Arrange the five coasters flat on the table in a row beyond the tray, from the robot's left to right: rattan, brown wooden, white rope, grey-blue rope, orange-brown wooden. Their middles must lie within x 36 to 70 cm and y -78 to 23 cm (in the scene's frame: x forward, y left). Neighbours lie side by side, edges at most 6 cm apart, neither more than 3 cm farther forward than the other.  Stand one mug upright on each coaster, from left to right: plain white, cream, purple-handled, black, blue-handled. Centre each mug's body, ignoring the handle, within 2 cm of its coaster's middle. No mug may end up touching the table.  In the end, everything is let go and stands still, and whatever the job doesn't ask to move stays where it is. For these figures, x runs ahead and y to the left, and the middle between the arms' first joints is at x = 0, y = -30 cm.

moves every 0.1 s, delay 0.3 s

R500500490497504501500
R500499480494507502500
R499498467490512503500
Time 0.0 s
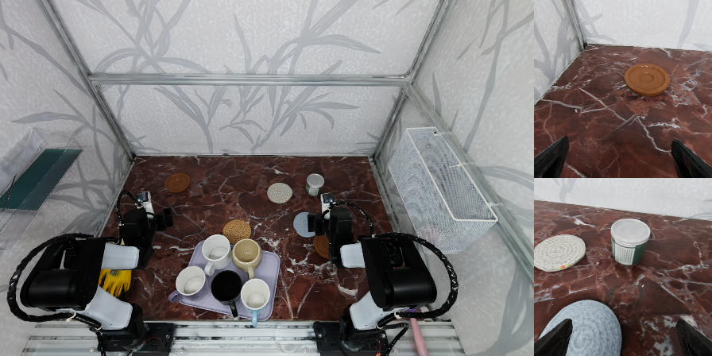C550 R554706378493548587599493511094 L401700377482538590598503519093

R501497460488516504500
R504503454484520504500
R508510449481522504500
R511515446479523504500
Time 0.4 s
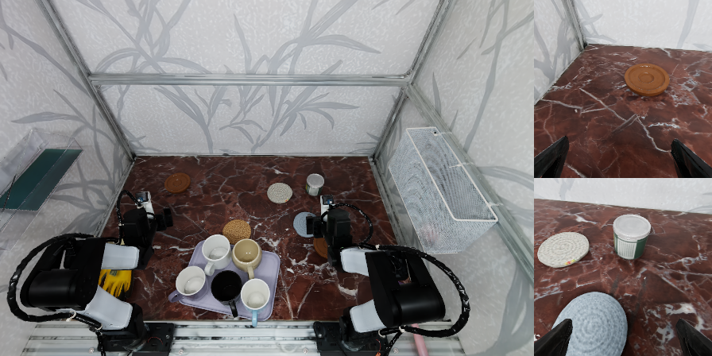C550 R551701370497553585600498505094 L401700377482538590598503519093

R512513446479524503500
R513508448480525503500
R512503449481525502500
R513502451483524502500
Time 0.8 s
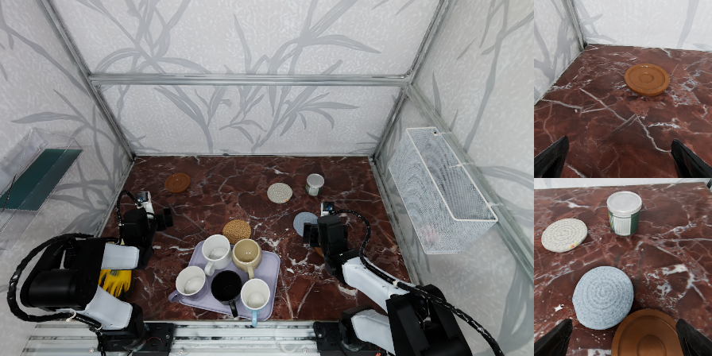C550 R550703355507567574599503489094 L401700377482538590598503519093

R514503453484523501500
R515502461487519500500
R513507473491516499500
R511509482494513498500
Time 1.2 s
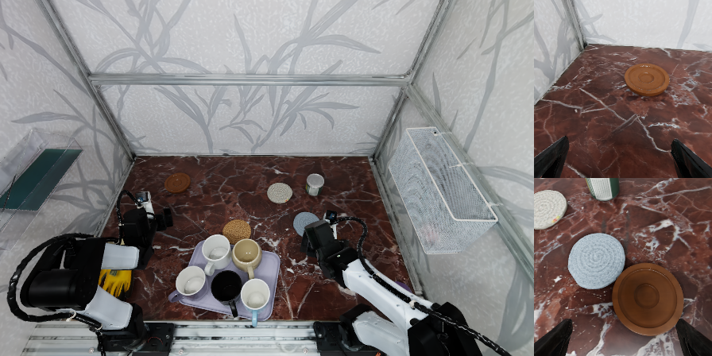C550 R550704344514577562596504473094 L401700377482538590598503519093

R508511489496510498500
R507510492497508498500
R507507495499506498500
R506507497500504497500
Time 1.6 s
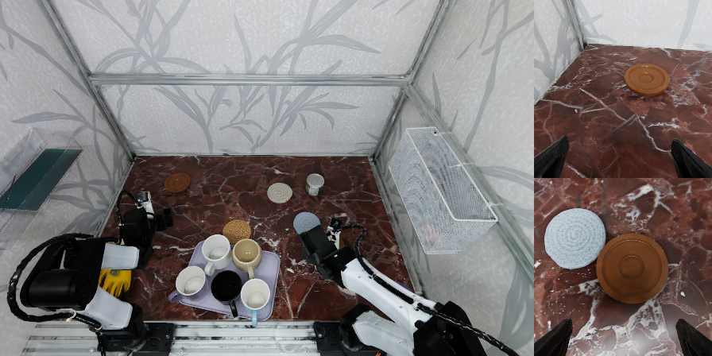C550 R551707337520583552592502461094 L401700377482538590598503519093

R506508498500503497500
R505509499500502497500
R505509501501502497500
R505507501501502497500
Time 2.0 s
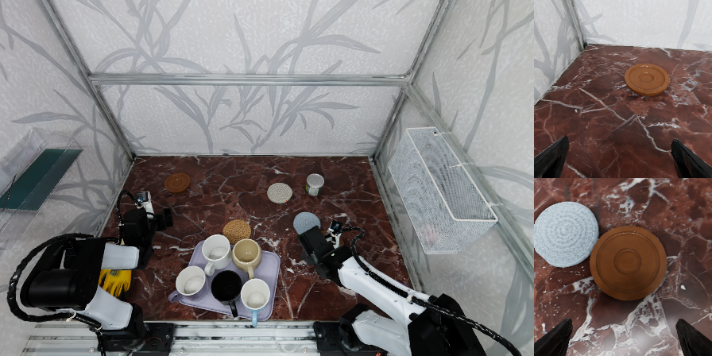C550 R551709337521584550591502458094 L401700377482538590598503519093

R505504501501502497500
R505501500501502497500
R506500500501502497500
R506501499501502497500
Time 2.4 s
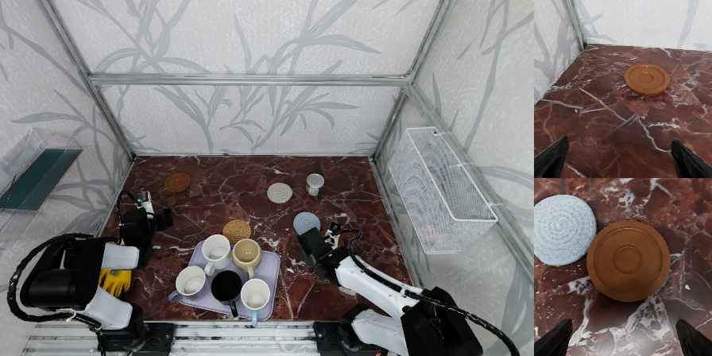C550 R551711337521584550591502458094 L401700377482538590598503519093

R506501499501502497500
R506501498500501497500
R505501498
R503500499
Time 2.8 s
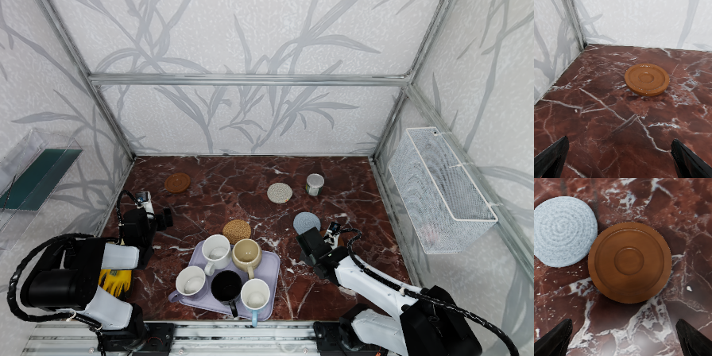C550 R551711338522584550591502458094 L401700377482538590598503519093

R502500499
R502500499
hold
hold
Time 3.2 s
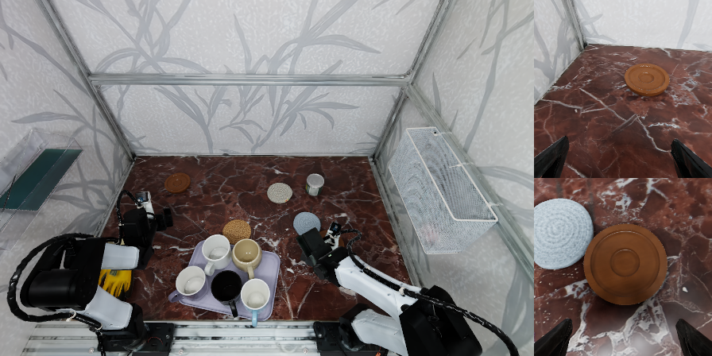C550 R552711337523583551590501457094 L401700377482538590598503519093

hold
hold
hold
hold
hold
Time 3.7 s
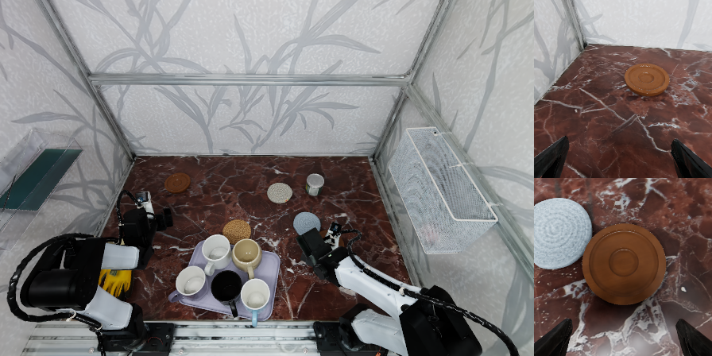C550 R552712337524583550590500457094 L401700377482538590598503519093

R498510504499500501500
R497521507497500502500
R498526507497500502500
R498525507498500504500
R496517511501499505500
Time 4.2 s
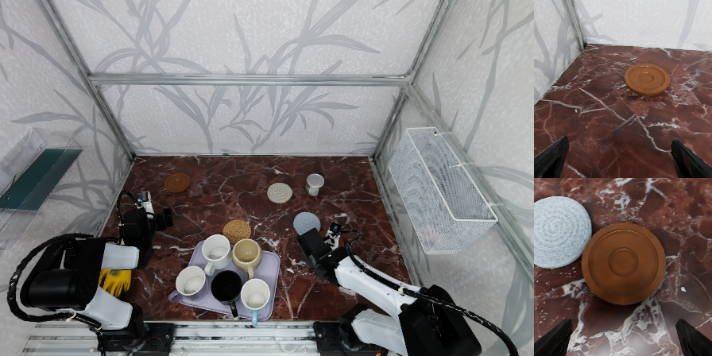C550 R553714337525584548590498457094 L401700377482538590598503519093

R497512514502499505500
R497505519503499505500
R499499523503499504500
R501495528502499504500
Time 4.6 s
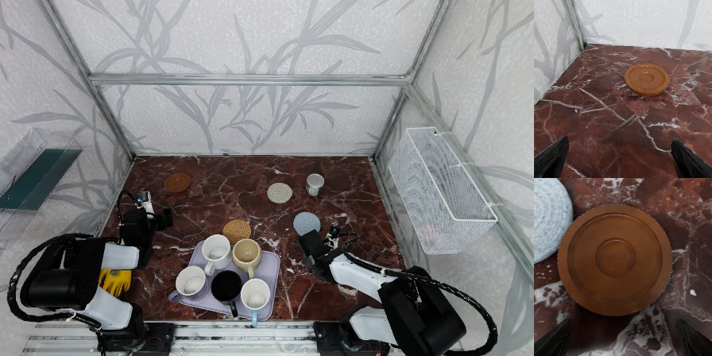C550 R555721338526585545590496457094 L401700377482538590598503519093

R503493534502499504500
R508493539502500504500
R513494541503501503500
R515496544503502503500
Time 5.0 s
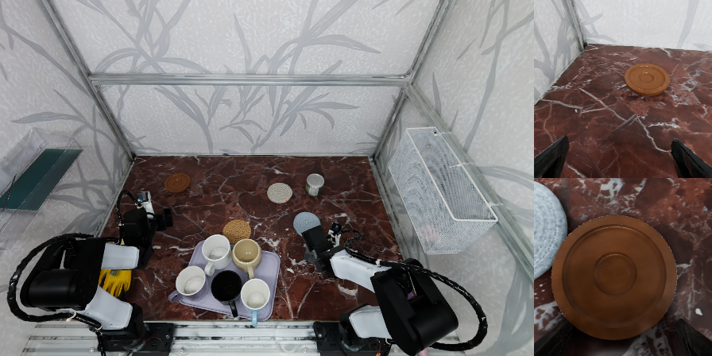C550 R558722344526586544589496455094 L401700377482538590598503519093

R515496546503502503500
R514497543503506503500
R514498537504511503500
R511498531503514503500
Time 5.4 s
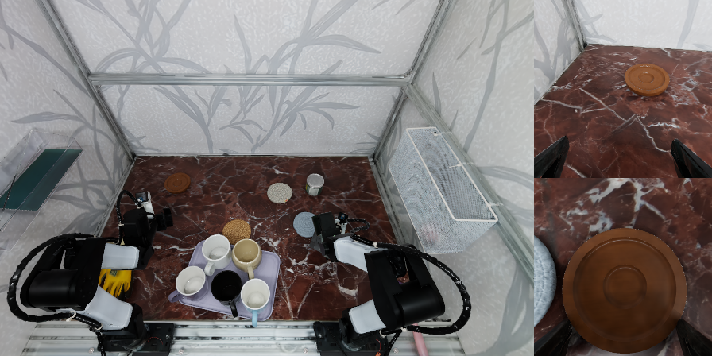C550 R565721354529586542587496450094 L401700377482538590598503519093

R510498528503517503500
R512499525503521503500
R515499521502525502500
R516500517502525501500
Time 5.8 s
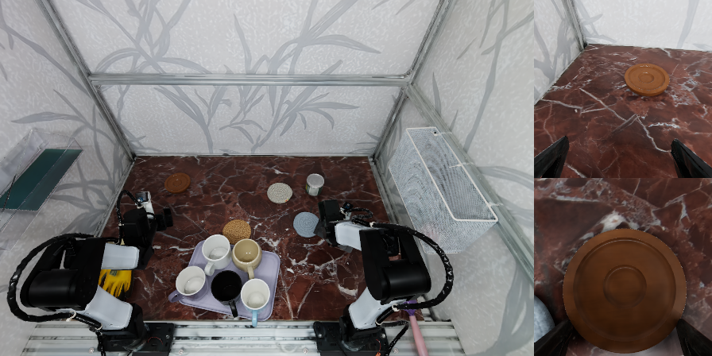C550 R569721365533586540580498440094 L401700377482538590598503519093

R516500513501525501500
R518501508501524500500
R520501505500524500500
R520502503500522500500
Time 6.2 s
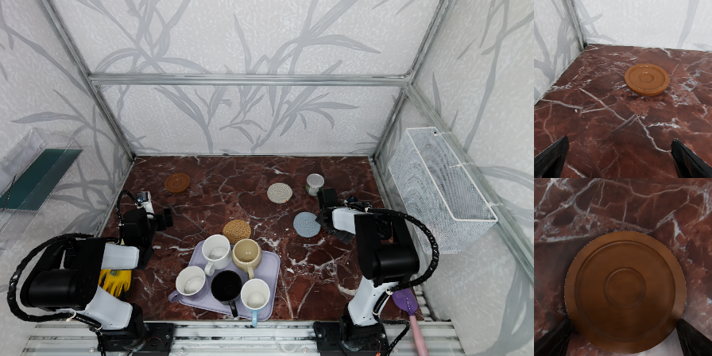C550 R572721371539586534567499426094 L401700377482539590598503519093

R518502501500520500500
R514502500500515500500
R511502500499512499500
R508502501499508499500
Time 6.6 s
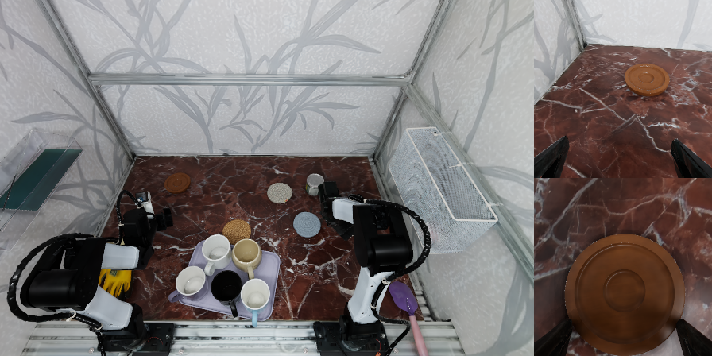C550 R577721373544586527551500414094 L401700377482539590598503519093

R506502502499506499500
R497490497499505499500
R490478493500504499500
R490469493500503499500
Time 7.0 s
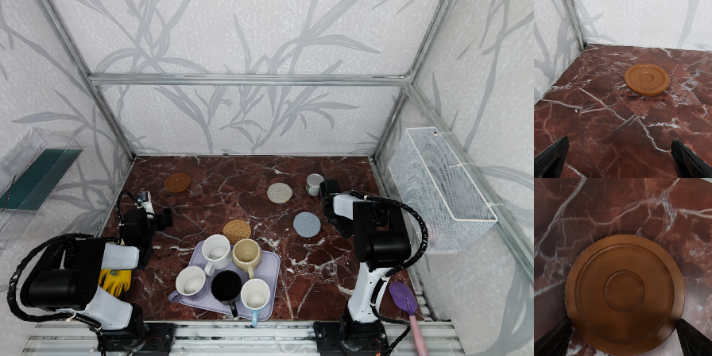C550 R578721373546586523545500411094 L401700377482539590598503519093

R493461495
R498464500503502500500
R501472501503503499500
R500484500
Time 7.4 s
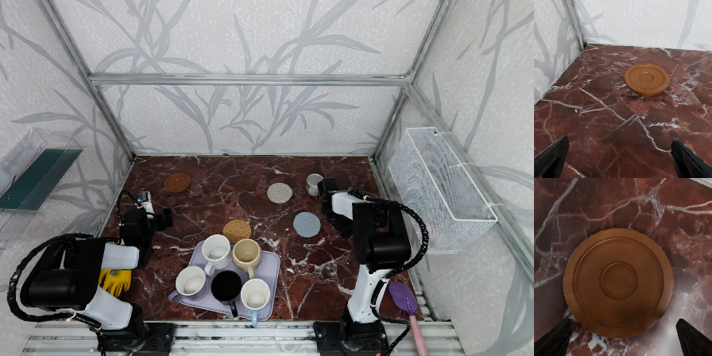C550 R576716370547586520543497410094 L401700377482539590598503519093

R500490500
R500491502
R499491505
R499490505503501500500
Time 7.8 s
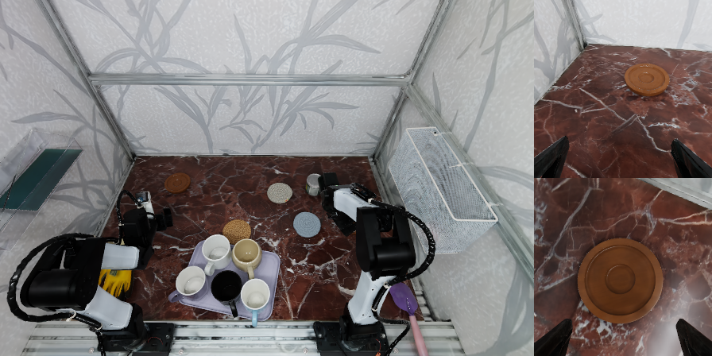C550 R577711370547586520542498409094 L401700377482539590598503519093

R499491505503501500500
R499494503
R499496501
R499498501
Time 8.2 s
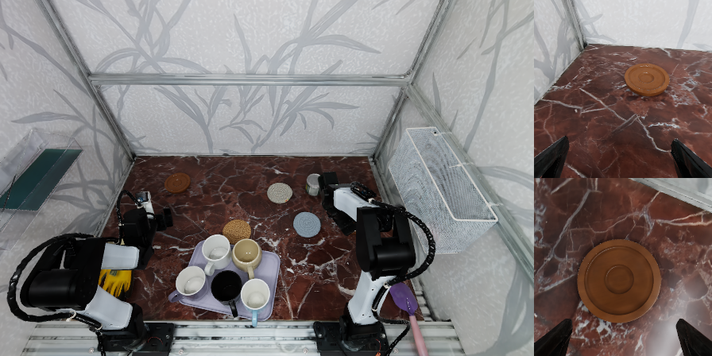C550 R577710371548586520541499409094 L401700377482539590598503519093

hold
hold
hold
R489499499
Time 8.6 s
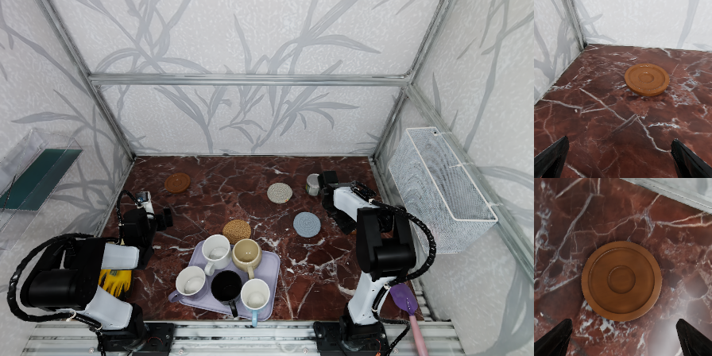C550 R576709371548585521541500409094 L401700377482539590598503519093

R478497497
R467497494500498500500
R463497491
R464498489
R465497489
R465499488499502499500
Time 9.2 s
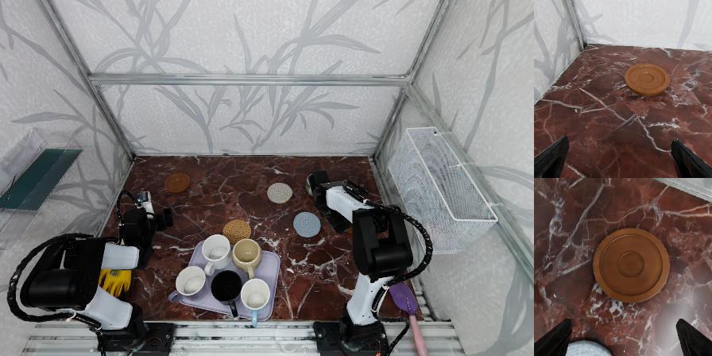C550 R567707371547585524544501410094 L401700377482539590598503519093

R466503486497502499500
R467506484495502498500
R467508485495502498500
R467509485494502497500
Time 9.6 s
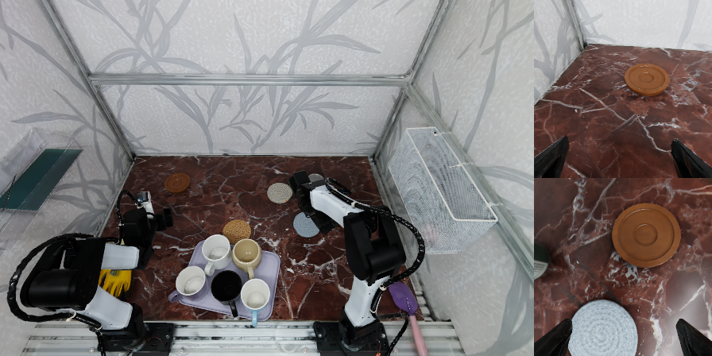C550 R553703369545585528546505411094 L401700377482539590598503519093

R468509484494502497500
R469510485494502497500
R473511485494502496500
R482513487494502496500
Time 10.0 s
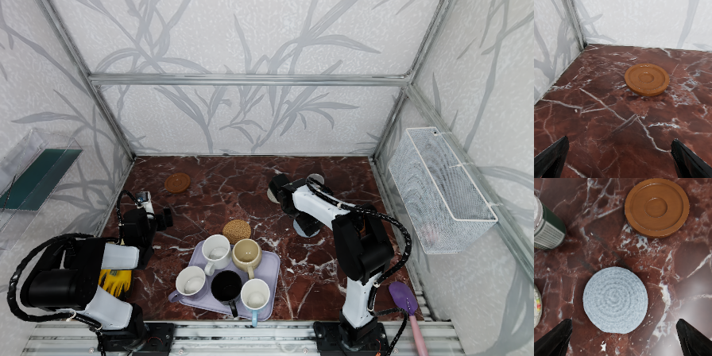C550 R537701367543585529547506412094 L401700377482539590598503519093

R490520490494502496500
R496524493494502496500
R497526495494502496500
R496525497495501497500
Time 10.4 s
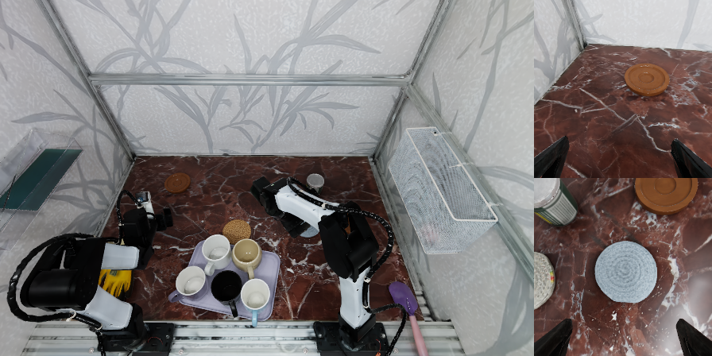C550 R529701366543585529548506412094 L401700377482539590598503519093

R496522497495500497500
R498521498496500498500
R499521499496500498500
R500522500496500498500
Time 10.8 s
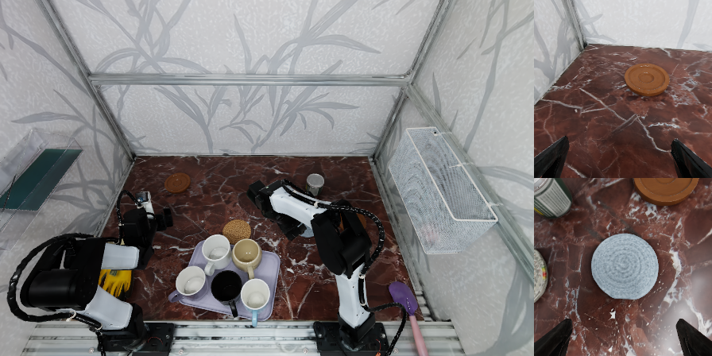C550 R528705365545585527547504412094 L401700377482539590598503519093

R501524499496500497500
R501523498495500497500
R502520497495500497500
R503517496495500497500
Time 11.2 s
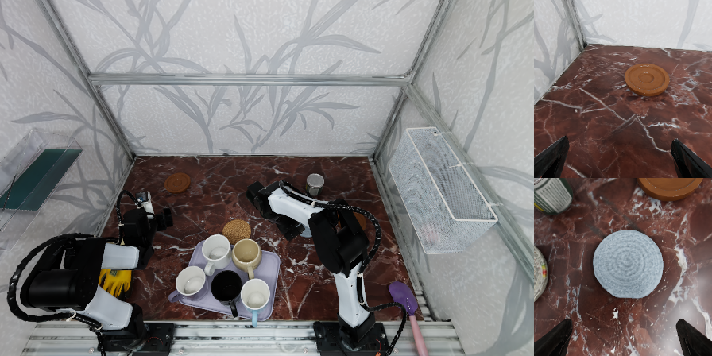C550 R527707366544585528547504412094 L401700377482539590598503519093

R503515496496500498500
R503515496496500498500
R503513496496500498500
R503510496496500498500
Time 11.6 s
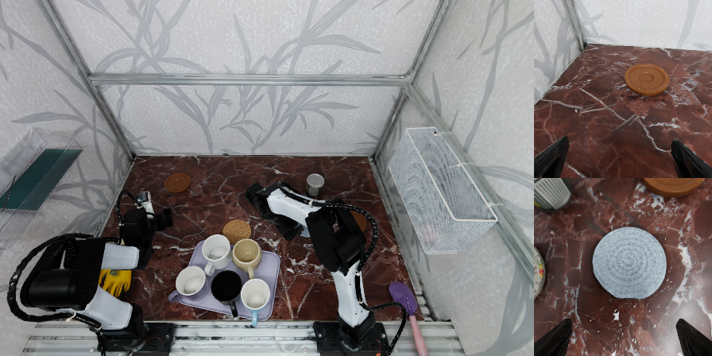C550 R527709367545585527547504412094 L401700377482539590598503519093

R503506496497500499500
R502503497
R502501497
R502501498
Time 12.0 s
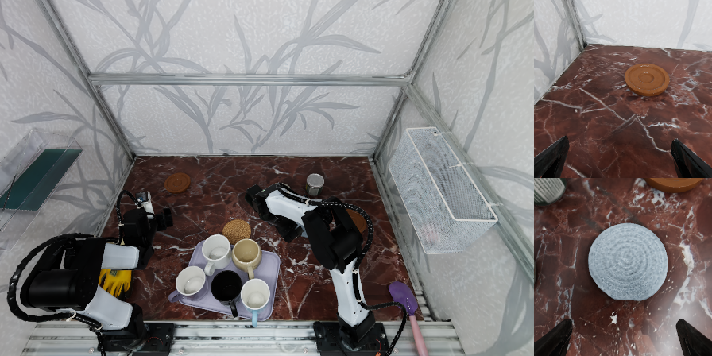C550 R527712366546585525547501412094 L401700377482539590598503519093

R501500498
hold
hold
R503511500500501500500
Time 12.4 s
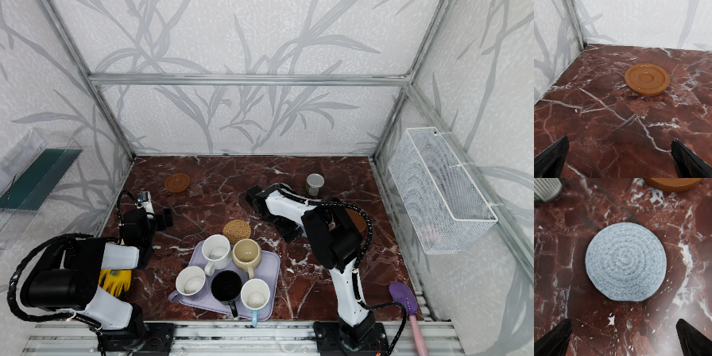C550 R527712366546585525547500412094 L401700377482539590598503519093

R506522502
R506529503
R505530506
R503524508
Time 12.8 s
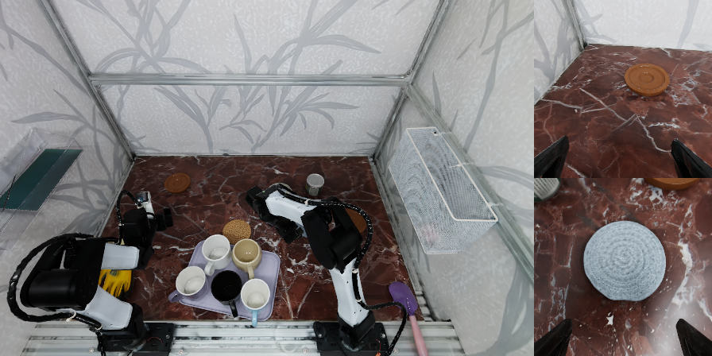C550 R528714365547585524547499412094 L401700377482539590598503519093

R503518509502501502500
R505510511503501502500
R509505511
R514503511
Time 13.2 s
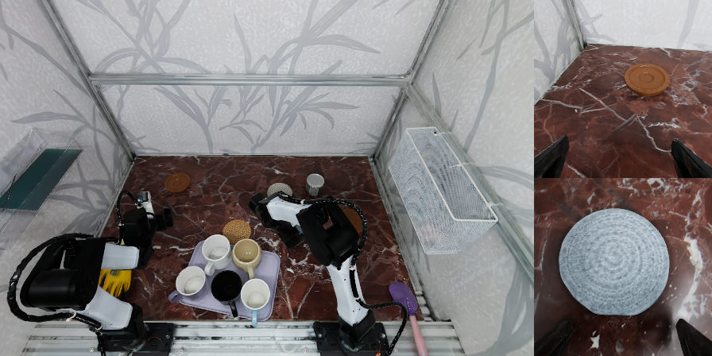C550 R530722365547585523546498411094 L401700377482539590598503519093

R518500511
R522499511500499500500
R524498511499498500500
R525498510499496501500
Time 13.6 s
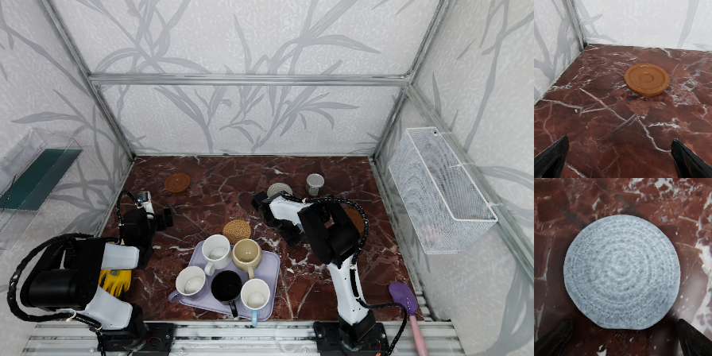C550 R533723368547585524546500411094 L401700377482539590598503519093

R525498509500494501500
R522499506500494501500
R517499505500494501500
R509499504500496501500
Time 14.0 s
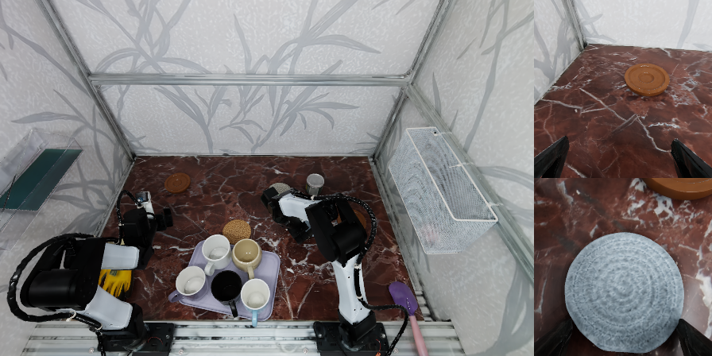C550 R540723370547585525547500412094 L401700377482539590598503519093

R505499502500497501500
R496489497
R488478493
R488466493
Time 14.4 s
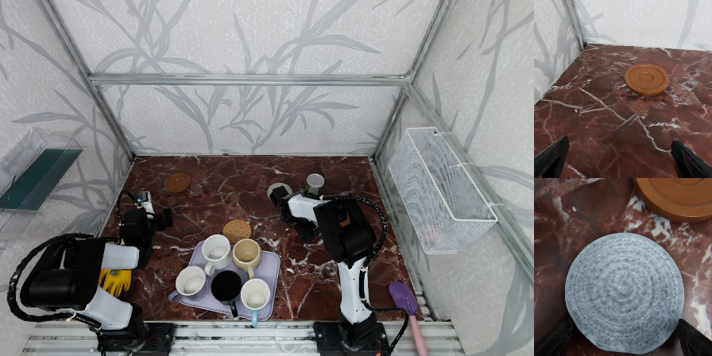C550 R544723371546585526550499414094 L401700377482539590598503519093

R489456498
R490456505504501503500
R493462507505501502500
R495475504504501502500
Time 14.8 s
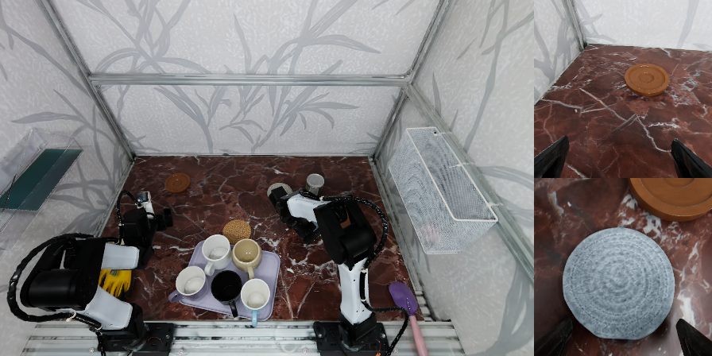C550 R543718368547585523552495415094 L401700377482539590598503519093

R496483502503501501500
R496485503504501502500
R494485505505501502500
R494485507506500503500
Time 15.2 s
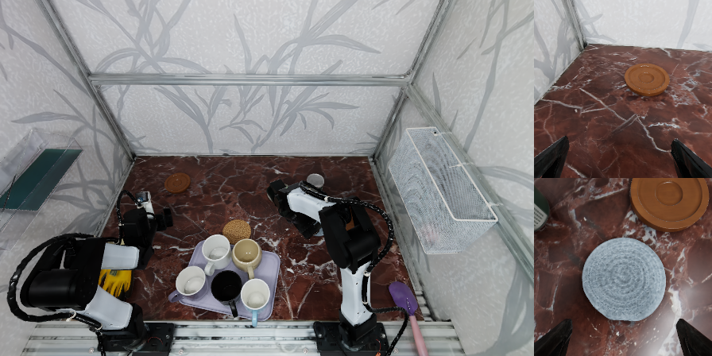C550 R543713369547585523551495414094 L401700377482539590598503519093

R493485507506500503500
R494487507505500503500
R495491506504500502500
R498497503
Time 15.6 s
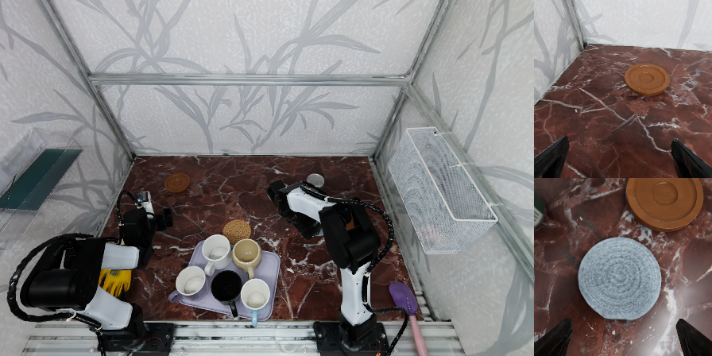C550 R542711368547585523551496414094 L401700377482539590598503519093

hold
hold
hold
R505500503499496500500 L504500500499504501500
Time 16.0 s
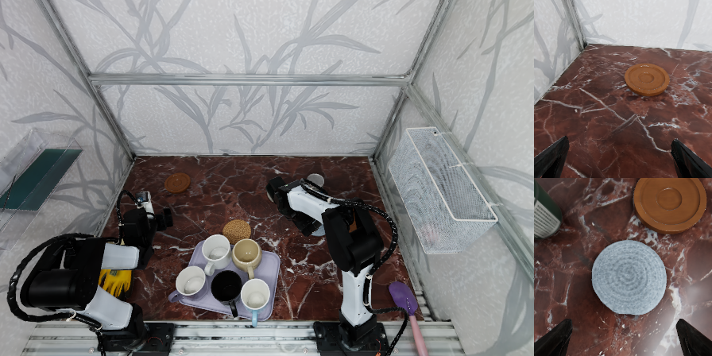C550 R541709370545585527551500414094 L401700377482539590598503519093

R510499506499491501500 L508500499498508502500
R516498510497484501500 L514501499497514504500
R522497513496479502500 L518499498496518505500
R524497518496475502500 L522498498495523507500
R522498519495472502500 L526498497495526507500
R519499519495470502500 L528498498495528508500
